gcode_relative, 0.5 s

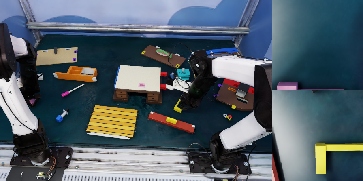R 215 -209 51, 10 24 -97, 88 -48 -3, 24. L 254 439 20, -12 24 -96, 89 45 0, 88. Camera -296 -34 686, 67 3 -74, 4 -100 0

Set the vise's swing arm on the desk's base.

T1 G91 G1 X0.0 Y0.0 Z0.0 A0.0 B0.0 C0.0 S25.4
T2 G91 G1 X0.1 Y0.2 Z0.1 A-0.1 B-0.2 C-0.3 S45.6
